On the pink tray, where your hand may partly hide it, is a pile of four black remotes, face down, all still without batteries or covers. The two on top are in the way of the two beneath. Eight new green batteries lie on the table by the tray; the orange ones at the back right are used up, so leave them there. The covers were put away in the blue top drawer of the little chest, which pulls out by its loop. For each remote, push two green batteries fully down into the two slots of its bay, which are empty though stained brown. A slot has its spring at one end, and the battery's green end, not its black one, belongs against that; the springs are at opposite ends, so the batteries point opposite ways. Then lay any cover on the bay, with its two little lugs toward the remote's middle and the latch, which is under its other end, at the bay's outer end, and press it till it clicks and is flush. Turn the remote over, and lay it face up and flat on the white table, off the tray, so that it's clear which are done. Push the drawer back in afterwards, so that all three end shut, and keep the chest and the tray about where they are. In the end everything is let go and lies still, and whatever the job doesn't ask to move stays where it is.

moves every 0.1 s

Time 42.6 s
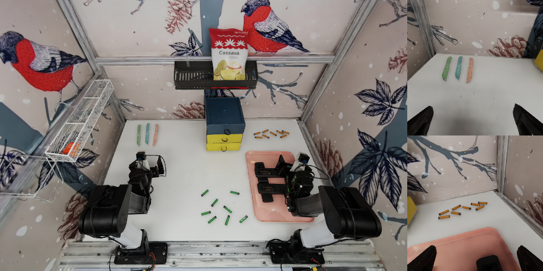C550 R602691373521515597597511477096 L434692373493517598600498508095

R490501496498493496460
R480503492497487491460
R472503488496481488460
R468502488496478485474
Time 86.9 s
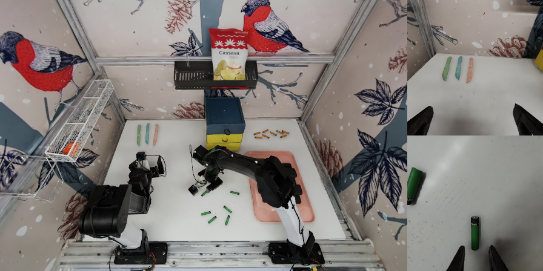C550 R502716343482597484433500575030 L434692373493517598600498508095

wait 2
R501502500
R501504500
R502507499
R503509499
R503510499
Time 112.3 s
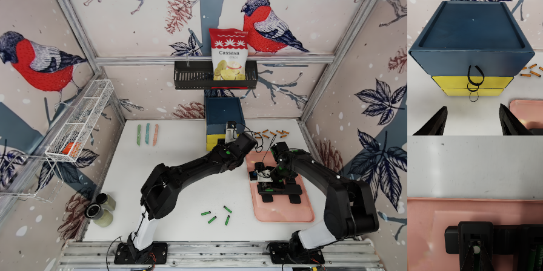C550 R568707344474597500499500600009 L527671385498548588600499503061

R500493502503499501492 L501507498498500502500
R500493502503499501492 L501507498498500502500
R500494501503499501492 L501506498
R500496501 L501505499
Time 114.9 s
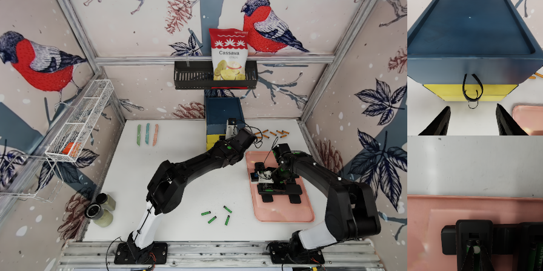C550 R570708344473596503498496600009 L528675392497550586600501504053

R500508501 L498499514
R501508501 L499499514
R502506501 L498500514
R503505501 L499500514
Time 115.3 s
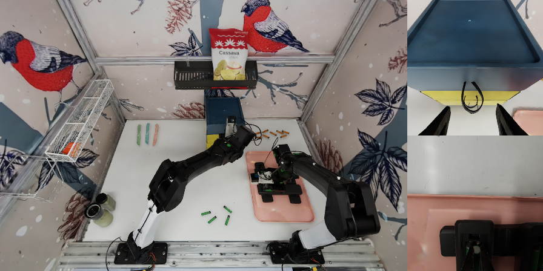C550 R570709344473596503498496600009 L528675395497550586600501504053

R503504501 L498500514500500501500
R503504501 L498500514
R501504500 L498500510
R500503500 L496501505
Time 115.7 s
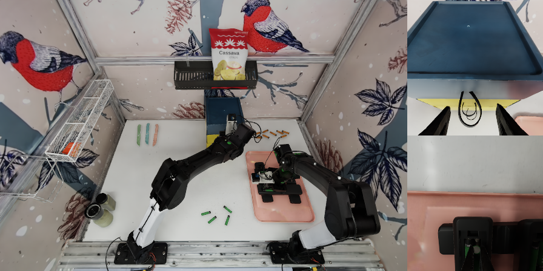C550 R571709344473596503498496600009 L528674398496550587600500504053

R500503500 L496502503
R500503500 L497502503
R500503501 L497501503
L497501503
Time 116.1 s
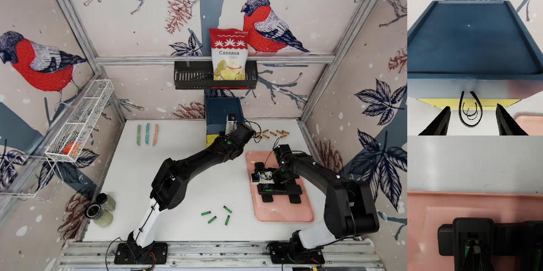C550 R571710344473596502498497600009 L528675398496550587600501504053

L497501503
L498501503
hold
hold
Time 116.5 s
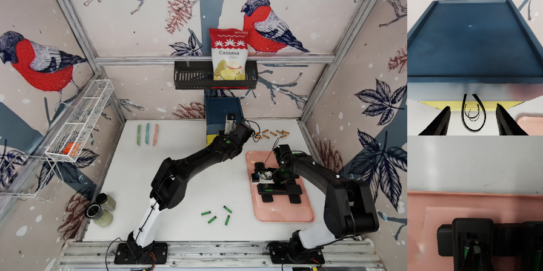C550 R571710345473596502497497600009 L527675399496550586600501504053

hold
hold
hold
R500499500501500500514 L500500500500500499460
R500499500501500500507 L500500500500500499460
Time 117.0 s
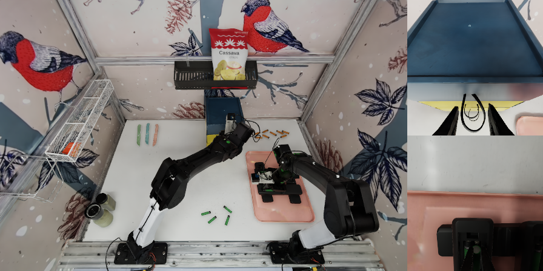C550 R571710345473596503498497600014 L527675399496550586600501504031

L500500500500500499479
L501500500500500499486
L501500499500500499486
L501500500500500499486
hold
R500490499 L501500496
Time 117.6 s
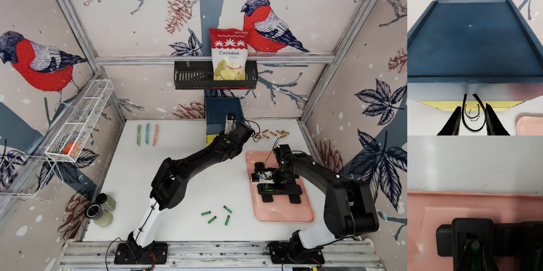C550 R571710345473596503498496600016 L527675399496550586600502504028

R500480499 L501500493
R500481499 L501500483
R500485501 L500500474
R500493499 L500500461
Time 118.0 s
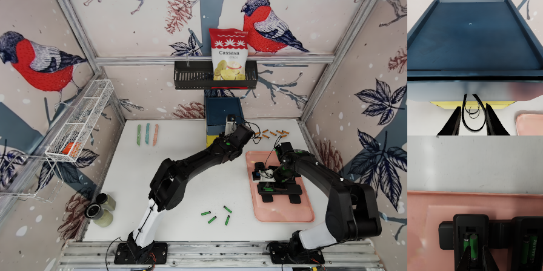C550 R571707345473596504498495600016 L527675396496550587600502503028

R500496498 L500500454
R501497499498500492500 L500500450
R502497500497500484500 L500500449
R504499501497500477500 L500500448
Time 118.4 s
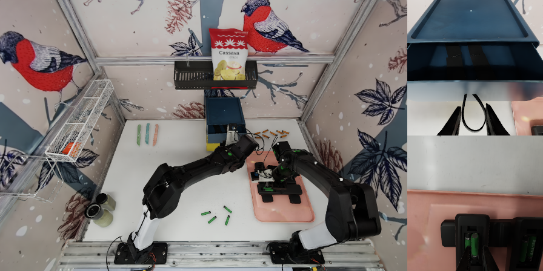C550 R570705345479598504495495600016 L528675383496550587600502503028

R508502499496501473500 L500499448
R511505498496503478500 L499499461
R513504498497504484500 L499499464
R511502499498504490500 L498499467
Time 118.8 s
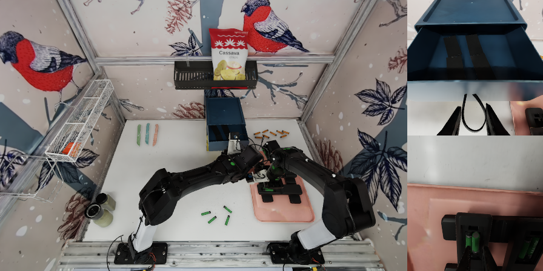C550 R571706345495600501494498600016 L529675372496550587600502504028

R508501500499503493500 L498499466
R505501501499502495500 L497499472
R504501501499502496500 L497499475
R502501501499501497500 L497499477
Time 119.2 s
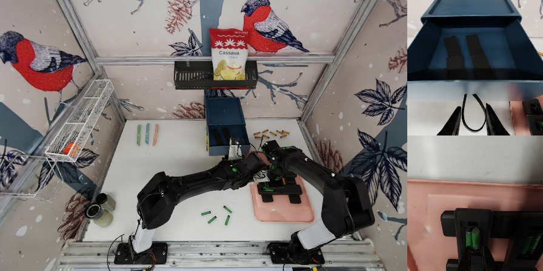C550 R572706345499600501496499600016 L529675366496550587600502504028

L497499478
L497499479
L497499480
L497499483
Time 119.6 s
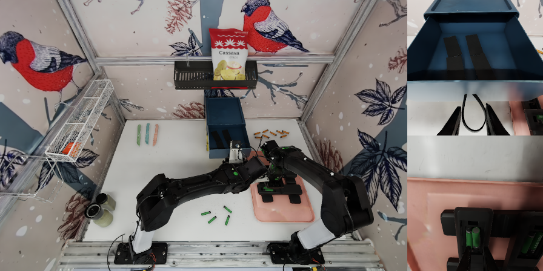C550 R572706345501600500496500600016 L529675362496550587600502504028

L496499483
L496499483
L496499484
L496499486
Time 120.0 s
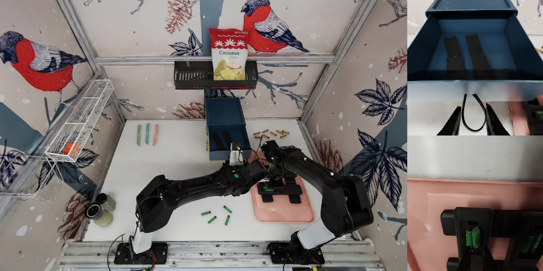C550 R572706345501600500496500600016 L530675360496550587600502504028

L496499489
L496499490
L496499490
L496499490
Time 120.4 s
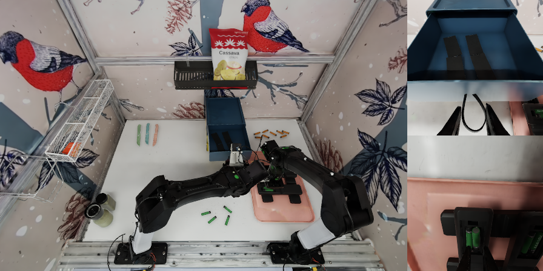C550 R572706345501600500496500600016 L529675359496550587600502504028

L496499492
L497499496
L497499499
L497499501
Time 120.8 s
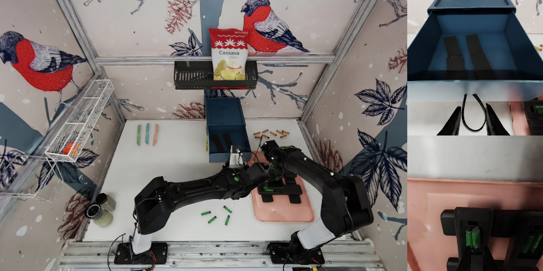C550 R572706345501600500496500600016 L529675357496550587600502503028

L497499501
L498499501
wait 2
R500502499500500500492
R500505499500500500492
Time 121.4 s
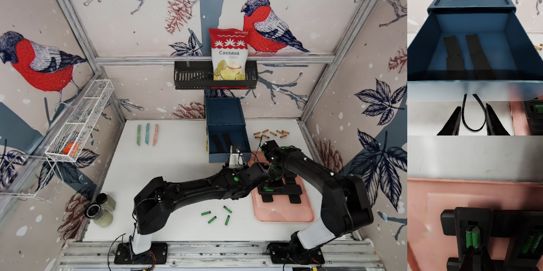C550 R572706345501600500496500600009 L529675357496550586600501503028

R500508499
R500511499
R500513499
R500512498
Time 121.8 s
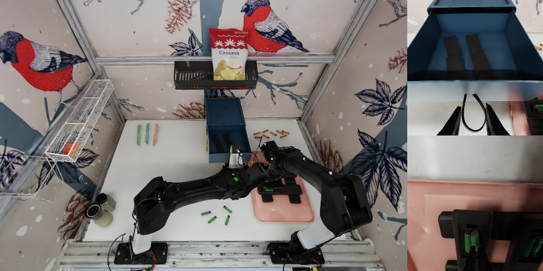C550 R572708345501600500496500600006 L529675357497550586600501503028

R500512498
R500512498
R500514498
R500512498
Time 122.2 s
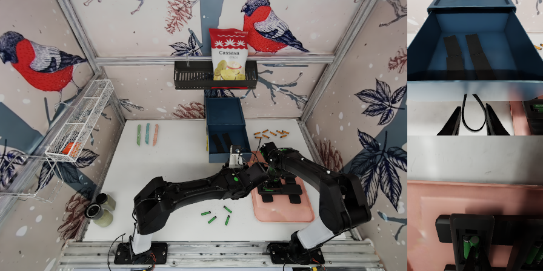C550 R572710345501600500496500600006 L529675357497550586600501503028

R500512497
R501514494498500500500
R502516493
R502517491496500499500
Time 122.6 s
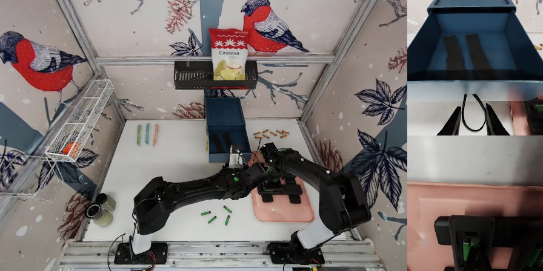C550 R572711345500600500496500600006 L529675357497550586600501503028

R503519490496500499500
R503517491496500499500
R503520490495500499500
R504522487494500498500
R504524486494500498500
R505527485493501498500
R500500500500500500500
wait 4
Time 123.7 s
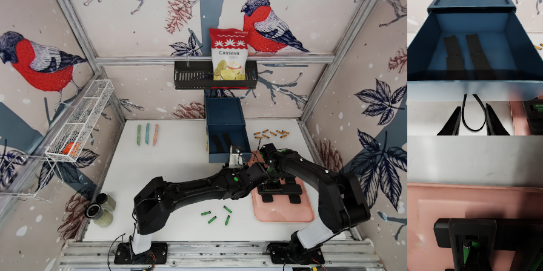C550 R572712345500600500496500600006 L529675357497550586600501503028

L500499500501500500529
L500499501501500500529
L500499500501501501520
L501499500501502503500
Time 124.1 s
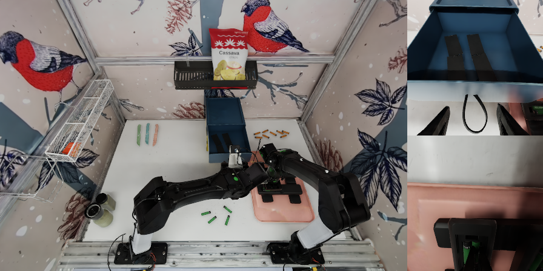C550 R572712345500600500496500600006 L529675357496550586600499505055

L501499500501502503500
L501499500501502503500
L501496489500502502500
L502493478500503502500
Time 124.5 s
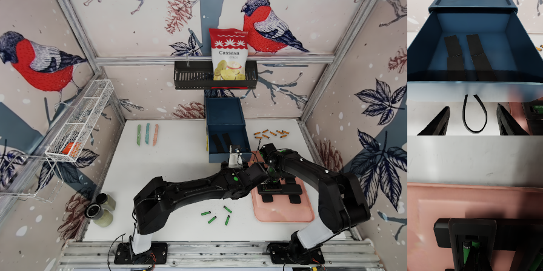C550 R572712345500600500496500600006 L529674356496550586600500504055

L489491470499505501525
L477491466498508501525
L476496476498506502514
R500491499500501500500 L474499486498508501500
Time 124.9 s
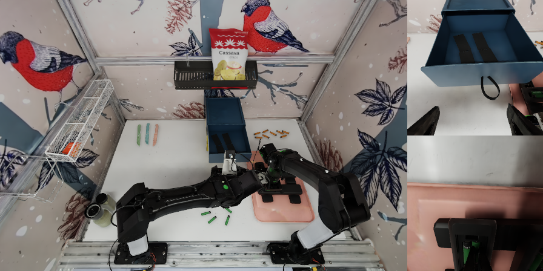C550 R572712345500600500496500600006 L522669348502550587600500498080

R500481499500503500500 L472505492497510502500
R499473500500503501500 L467510493495512503500
R496461497501507501540 L467503496495512501500
R494453492501511502540 L471501497496514500500
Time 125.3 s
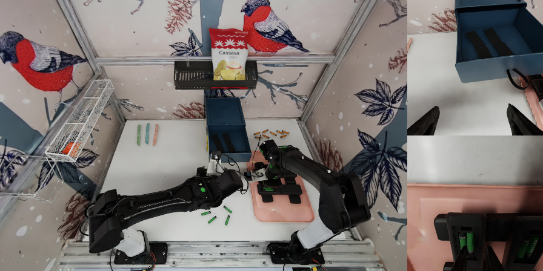C550 R571706347500600502499498600034 L509670346508553585599502490080

R493447486501515502522 L470504495496515501500
R496459486500512502500 L483507496496512502500
R496461484498514502500 L484506496496513501500
R495460482497516502500 L482507495496514501500
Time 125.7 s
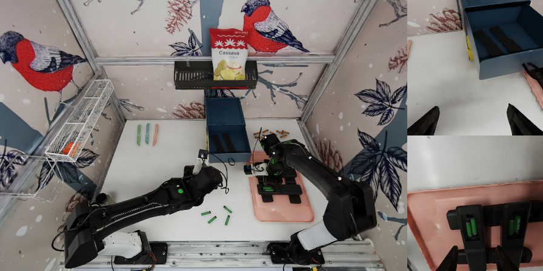C550 R568694345498600503511497599045 L498669345515555582598502481080

R491451483499518502500 L470509494495515502500
R494461486500514502500 L483504495496512501500
R496461492500516502500 L485504495496514501500
R498461498499518502500 L481510493494516503500
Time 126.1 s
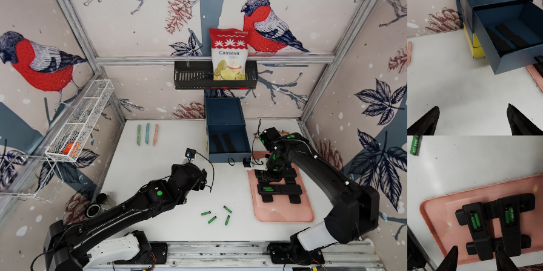C550 R565683345496600506524496597045 L488668344522556580596501473080

R495456505500519502500 L470512493494516503500
R491459510500519504500 L470508491494517503500
R489464510500519504500 L474509489494519503500
R489470509500518504500 L481513489493519503500
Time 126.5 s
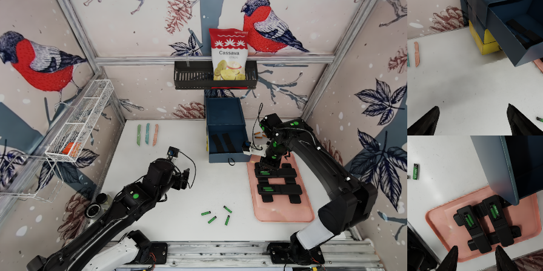C550 R561671352493599511540493591045 L473666344526557578595501467080

R484470510503518506500 L482515488492520503500
R481470512505519507500 L483514487492521502500
R482474511505517507500 L488512488493520501500
R479477516505518507500 L489509487494521500500
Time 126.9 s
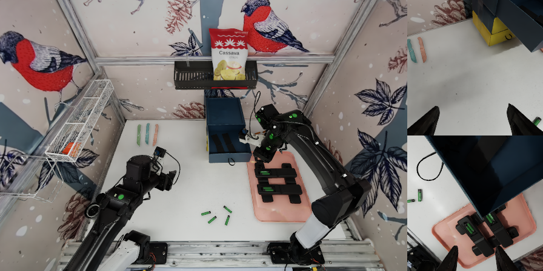C550 R555663357489598517554491584045 L461668343530562573592502460080

R477480520505519508500 L489506488494522499500
R478483520505517507500 L489503490496520499500
R477487522504518507500 L502497492498518498500
R475488527504519507500 L515496494500516497500
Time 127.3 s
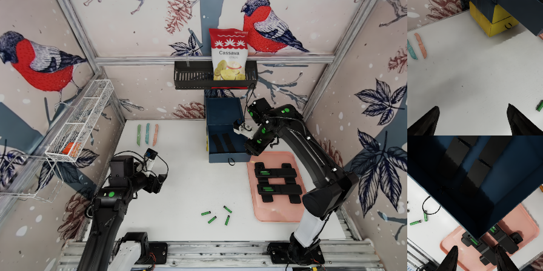C550 R546660364486596522566493574045 L454670341535565568588503452080

R474489530505519507500 L517497495499513496500
R474495530503521507500 L513496498500509496500
R475500529502522506500 L511496499500507496500
R481499525502520505500 L510496501500505496500
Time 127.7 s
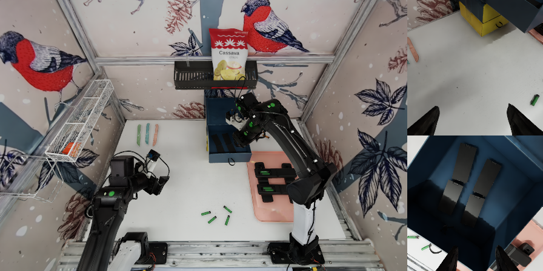C550 R536661373483595526578497562045 L456670340540565565584501446080

R486509518499520502500 L508496501500504497500
R493515511496519500500 L505497501500502498500
R496515508496518499500 L503497501
R500515505496515498500 L502499500
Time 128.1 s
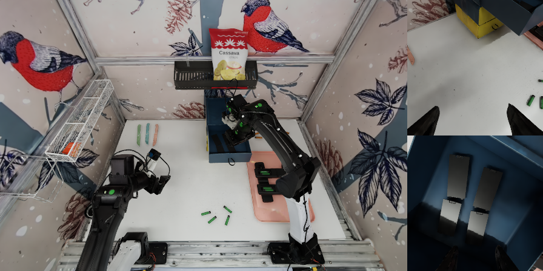C550 R531668377486596523587501549045 L457669340543564564583500444080

R502511503497513497500
R504508502498511497500
R504506501498509498500
R504505501499507498500
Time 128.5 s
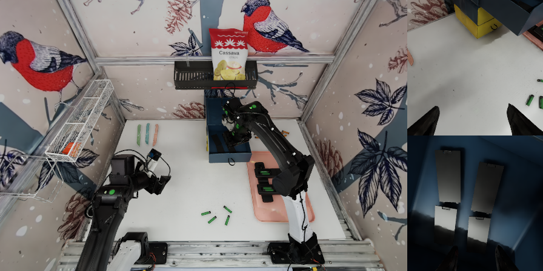C550 R531672377489598519591502541045 L458669340544564563583499444080

R504504501499506498500
R504506501499506497500
R504508501498506497500 L498500501
R504508500498506497500 L498500501
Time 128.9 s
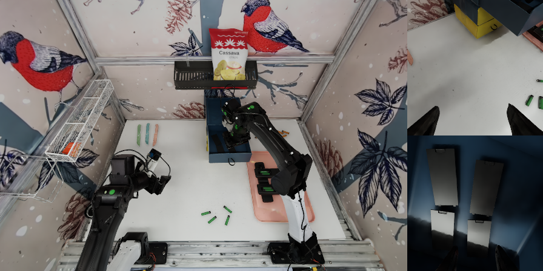C550 R530675378491598517593502537045 L458669340544564563583499444080

R504504500499504497500
R505500500500503498500
R505498499501502498500
R505497500501502498500
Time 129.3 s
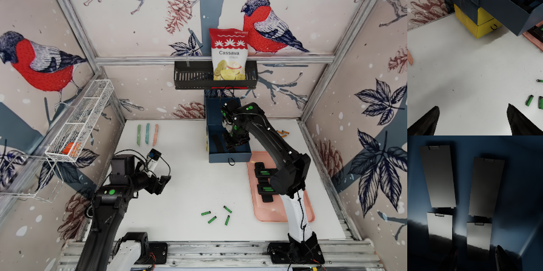C550 R530676378492598516593502536045 L458669340544564563583499444080

R505497500501502498500
R504496500502502498500
R504496500
R503496500
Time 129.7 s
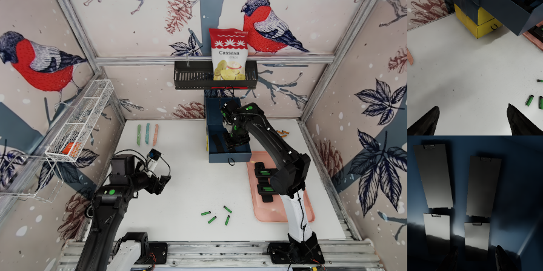C550 R531677378493598516594501534045 L458669340544564563583499444080

R502496500
R502496499
R501496499
R500496499
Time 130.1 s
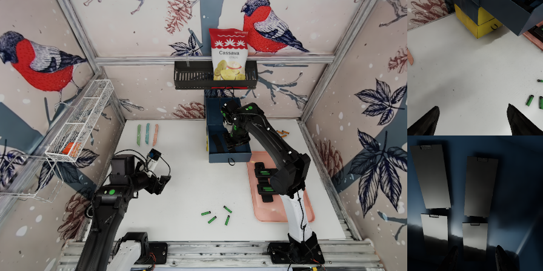C550 R531677378494598517594500534045 L458669340543564563583499444080

R500496499
R500496499
R500496499
R500496500
R500497500
R500497500
hold
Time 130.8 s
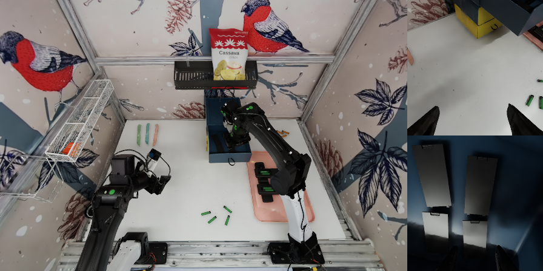C550 R532676378494598517594500534045 L458669340543564563583499444080

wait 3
R498502502
R497504504
R496506507501499500500
R495508509
R495510508
R495513508
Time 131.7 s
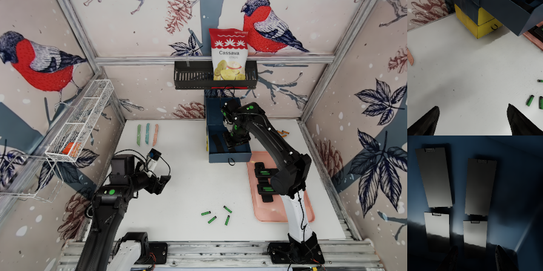C550 R531675378493598518594500534045 L458669340543564563583499444080

R496517507
R497519506
R497518505
R497512505
